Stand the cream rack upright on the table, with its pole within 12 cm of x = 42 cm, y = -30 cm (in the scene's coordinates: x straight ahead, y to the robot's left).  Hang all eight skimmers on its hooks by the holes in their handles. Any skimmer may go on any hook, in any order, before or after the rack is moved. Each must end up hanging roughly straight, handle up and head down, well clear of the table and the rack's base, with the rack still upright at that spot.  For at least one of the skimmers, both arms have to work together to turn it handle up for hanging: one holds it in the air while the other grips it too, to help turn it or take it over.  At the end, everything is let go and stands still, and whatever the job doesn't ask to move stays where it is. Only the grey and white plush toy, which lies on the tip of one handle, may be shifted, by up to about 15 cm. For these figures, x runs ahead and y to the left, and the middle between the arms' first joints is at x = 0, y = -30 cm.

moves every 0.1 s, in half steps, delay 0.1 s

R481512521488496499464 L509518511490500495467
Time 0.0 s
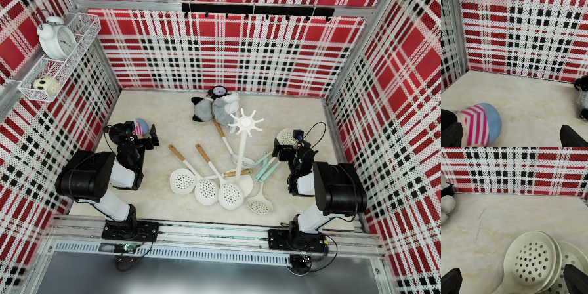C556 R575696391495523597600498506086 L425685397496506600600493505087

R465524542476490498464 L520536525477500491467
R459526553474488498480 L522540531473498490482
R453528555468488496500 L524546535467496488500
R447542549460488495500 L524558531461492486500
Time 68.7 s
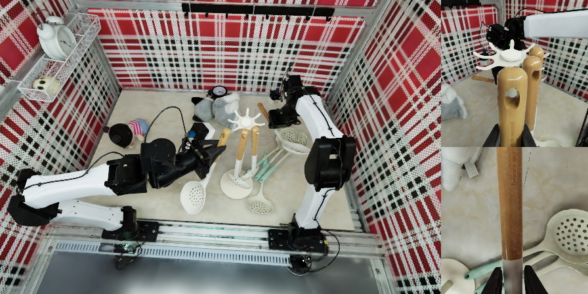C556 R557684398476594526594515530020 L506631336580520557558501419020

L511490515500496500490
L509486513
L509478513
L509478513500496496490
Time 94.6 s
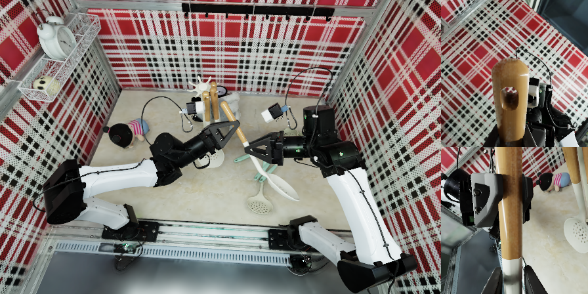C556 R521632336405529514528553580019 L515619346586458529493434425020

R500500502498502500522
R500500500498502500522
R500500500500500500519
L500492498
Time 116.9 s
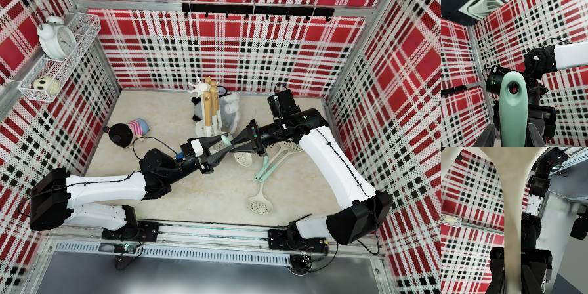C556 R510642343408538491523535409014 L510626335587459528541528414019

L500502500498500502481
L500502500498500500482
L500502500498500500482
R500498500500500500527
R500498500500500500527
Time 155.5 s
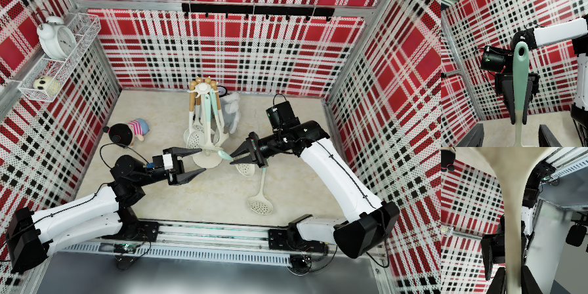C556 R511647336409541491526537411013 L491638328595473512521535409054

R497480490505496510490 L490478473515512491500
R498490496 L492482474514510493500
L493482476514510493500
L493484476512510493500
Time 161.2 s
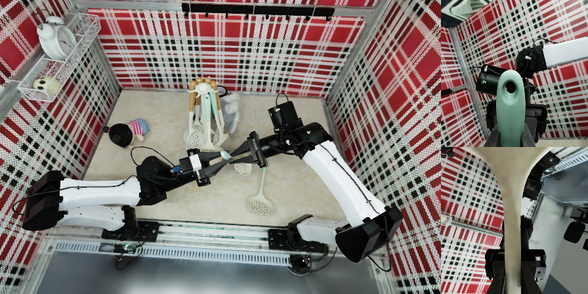C556 R510645335408539490526539412017 L510629326591462520533534412019

R498500500500500500522
hold
hold
hold
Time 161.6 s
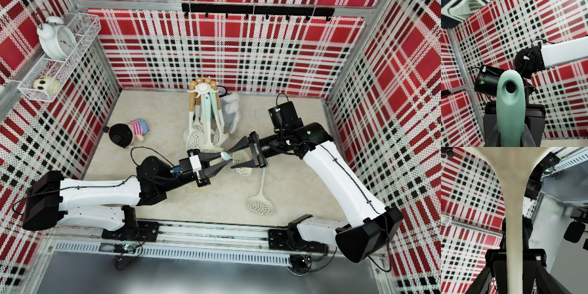C556 R510645334408539490526539412040 L510629325591462518532535412019

R515500509502500498500
R533498516504500496500
R554504529509502487500 L472510500496500502490
R566508538515500483500 L446518499494500504490
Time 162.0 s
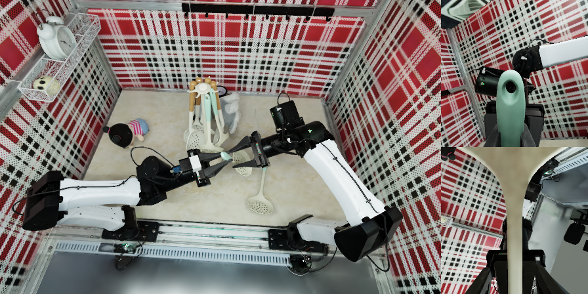C556 R514645337409541493525540412040 L510629325591462518532534412019

R570526534521496477521 L436512504487506513490
R570544532524492468521 L446500509477514521490
R555544521520490471512 L474504508475516524490
R554548523522486469500 L493504508468520532490
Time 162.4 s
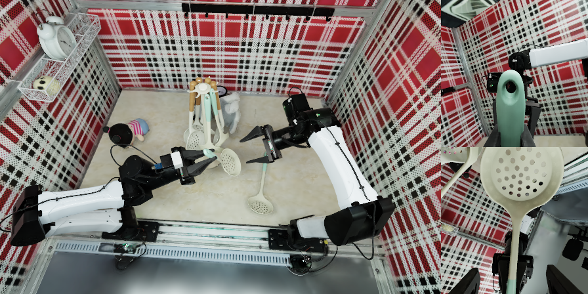C556 R524649344414551498529546416060 L498626327592465519530530409019

R556554527524486464500 L497500510462520538490
R548544523520488469500 L495500510468516532490
R552550527520486467500 L479498517468510534490
R558554530522482463500 L470508526466508540490
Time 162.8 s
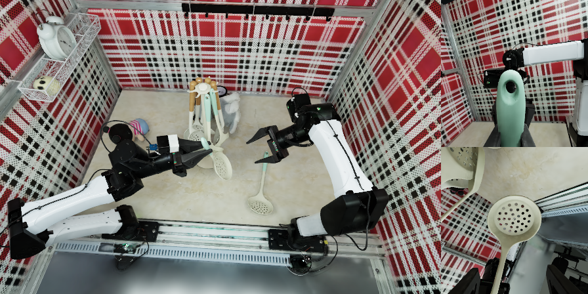C556 R531657348424564499542549424061 L496622330597482516520520404019

R550544525516486469500 L476514526470504536490
R550544523514484469500 L466516532474502534490
R548544523514482469500 L462530538474498538490
R548544525514482471500 L457528549476494538490
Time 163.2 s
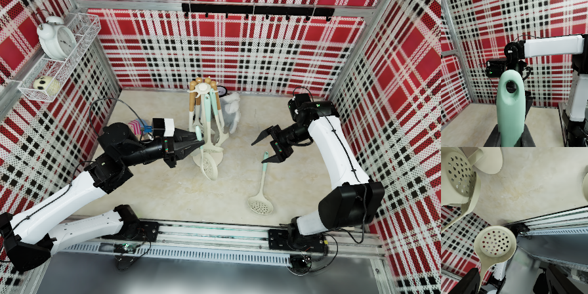C556 R537664352433574500554549432061 L489621338597498522522512403019

R548546527514482471500 L453522549480494533490
R548544525514480471500 L453530547482496533490
R546548527514480471500 L449536553482494533490
R537540522511484477500 L466528532488498525490
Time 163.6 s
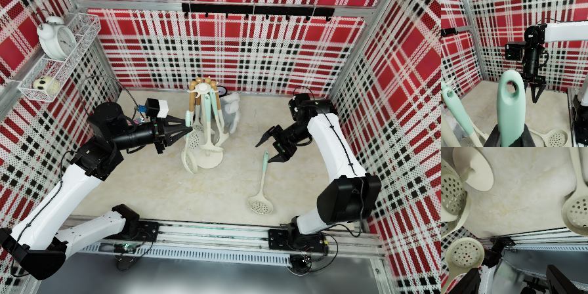C556 R541669355442581501564547439061 L481622348595512530529508405019

R535542522511484477500 L466524528489500521490
R533548522510484475500 L460526537487498519490
R536554526510482473500 L447516549489494519490
R529546520507484478500 L462512534493496514490
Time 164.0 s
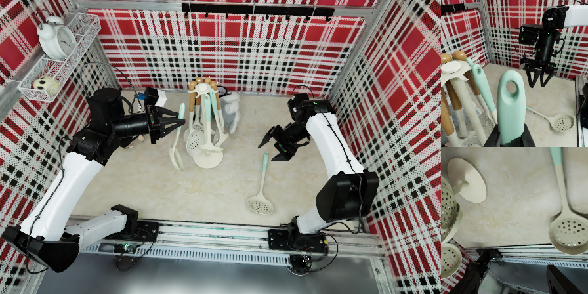C556 R546675359451587503574544449061 L474625359591524535536504407019

R527546522507484478500 L466516530493500512490
R527548520508482473500 L462520532491500513490
R527552522508480471500 L453516547491496511490
R523544517505484478500 L466514534493498508490
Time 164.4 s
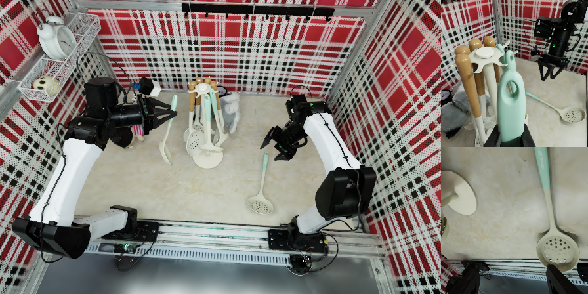C556 R548679362458591505581539456061 L468627367587529538540502408019

R523544517504482474500 L490516525492500506490
R523546515504482472500 L505512520494502506490
R521548515504480470500 L508508528496500504490
R519538511502486476500 L503506522
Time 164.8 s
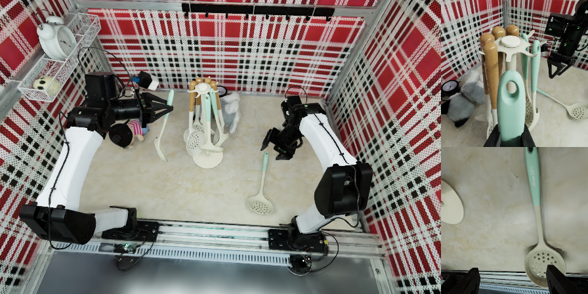C556 R550685364469595506588531465061 L466630373586534539542498409019

R519536511502486476500 L513504513
R517534509502486476500 L518496505
R514536505500486476500 L522494505
R514536505500486476500 L518496507
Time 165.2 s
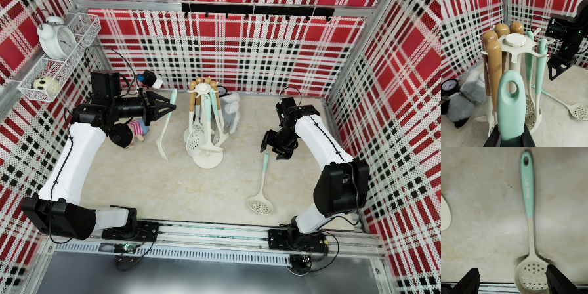C556 R551688366477597508593524472061 L469630373586534538541500409019

R516530505499490480500 L515498509
R514528505501488478500 L508500507
R514530505500488476500 L504500506
R512530501500488476500 L502502506
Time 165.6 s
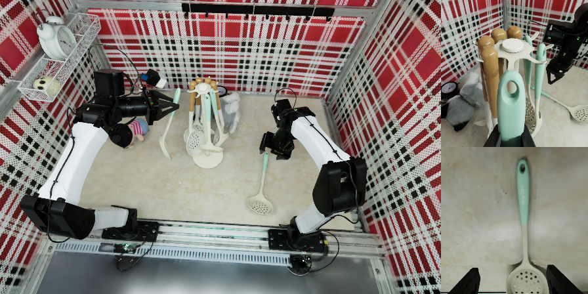C556 R551691367484598510596518477061 L470630374586534539541500409019

R514526501497492482500 L502502504
R514520501497496486500
R514514501495498490500 L502502502
R512514497496498492500
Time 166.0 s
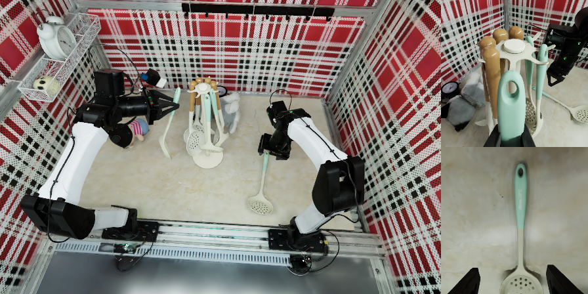C556 R551692367487599511597515479061 L470630374586534539541500409019

R510514495494498492500
R510514495494498492500
R510512495494498494500
R506506496496498496500
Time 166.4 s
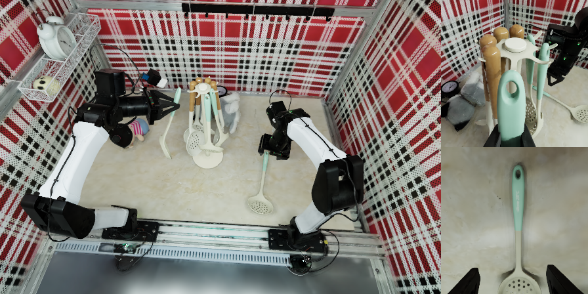C556 R552694367489599509597512479061 L470630375585534539542500409019

R504502494
R504500496
R502500496
hold
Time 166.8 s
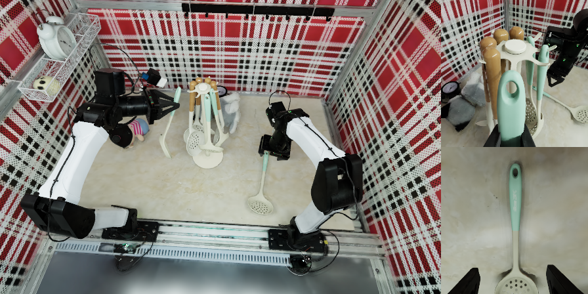C556 R553694367490599508597511480061 L470630374585534539542500409019

hold
hold
hold
hold
R503524516498500496488 L504502502498500500490
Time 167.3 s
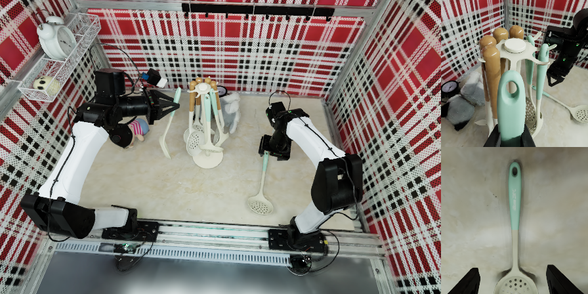C556 R553694367490599508597511480061 L470630374585535539542500409019

R504550532496500492488 L506504504
R505568546493500490493 L508506505496502500490
R505578550495500490500 L510504507
R503576550501500492500 L510502507498504500490
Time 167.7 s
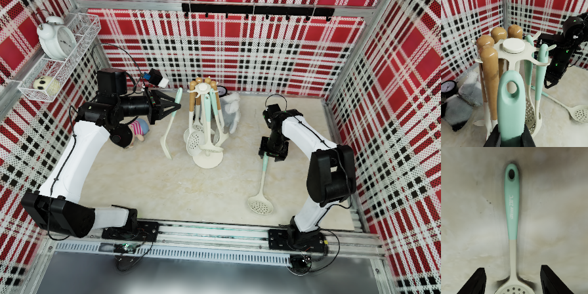C556 R553705370495600501598505480049 L472631375586535537540498409019

R503568548503500492500 L510500505
R504546536506500496500 L506498504
R504540530506500496500 L508500501
R501536524506500498500 L508500503500504500490
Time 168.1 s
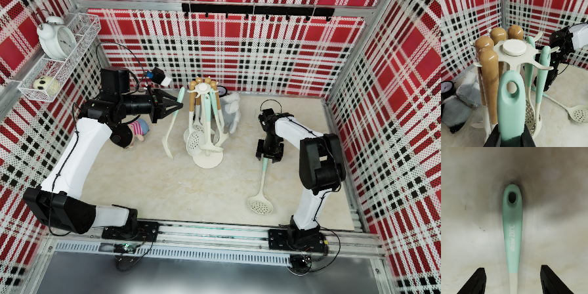C556 R553713374498600501598502480049 L473631375586536536539498408019

R503540522 L508502505
R503538518 L506502508
R503530514 L508504503500504500490
R503524514 L508502501
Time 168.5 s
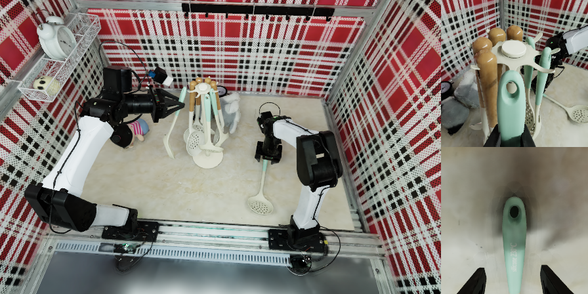C556 R553718375499600500598502481049 L474631376587536535538497408019

R503522512 L508500503
R503524512 L508500503500504500490
R505520510 L506498504
R505514510 L508500505
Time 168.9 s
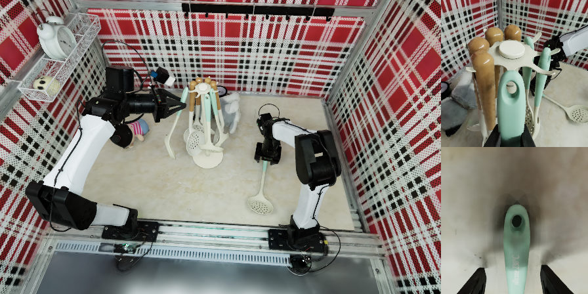C556 R553721376498600501598502481049 L475631377587536533537496407019

R504508508 L512506503498504500490
R504506508 L512504501
R504506506 L506504504
R504506506
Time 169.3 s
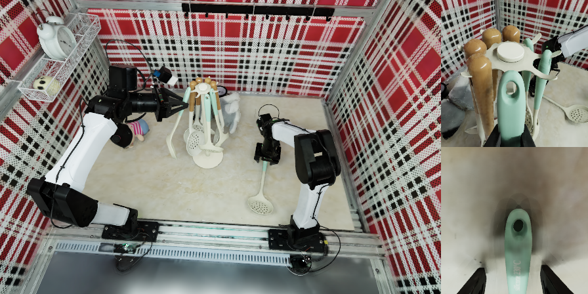C556 R553721376498600502598502481049 L477632377587537531536495407019

R504506504
R502504504
hold
hold
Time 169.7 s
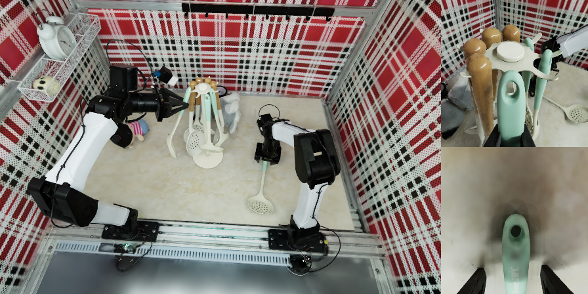C556 R554722377499600502598502480049 L477632377587537531536495407019

hold
R500500500500500498460 L504502504500502500490
R500500500500500498460 L510506505498504500490
R496474502500498498470 L514508505
R492446504502498500482 L516510503498506500490
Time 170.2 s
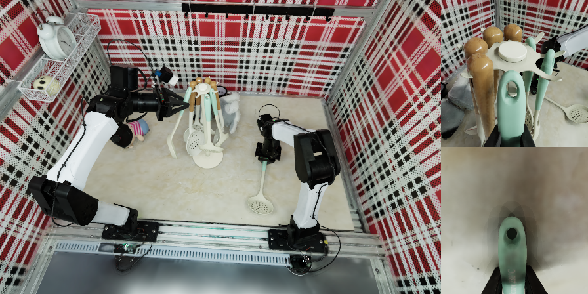C556 R554721377499600502598501480019 L478633378588538530535494406019

R487418509508494501482 L514504501504496498490
R481398509514492503482 L512502503512486493490
R478390505518490503490 L510502501515478491490
R470382504524486504490 L506498498513470491490
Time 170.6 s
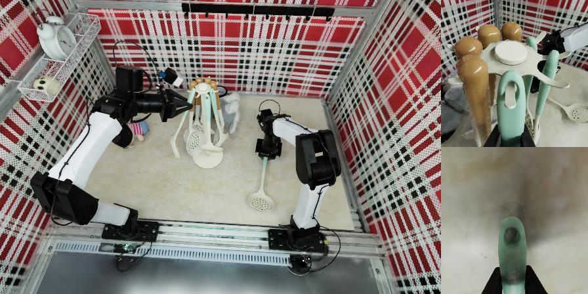C556 R552712379499600507598502483019 L481635377587535535539496408019

R464380504528482504490 L504492498511466491490
R464388502530482504490 L504492500508464494490
R460388502534480506490 L502492502508460494490
R458388503539480508490 L500492504508454494490
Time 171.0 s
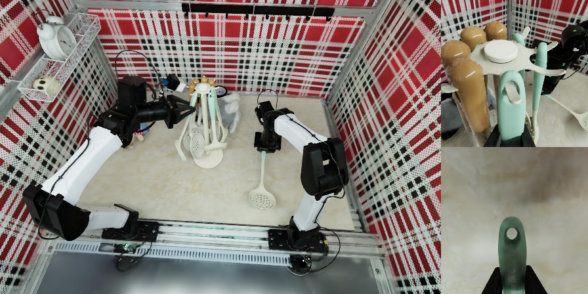C556 R548700379498599517599504490019 L483635375582533546550497413019

R464402504534482506490 L494494506508460494490
R460400504539482508490 L493494508508456494490
R454398503541480507490 L493494510508454494490
R458408503539482508490 L491496511508458494490
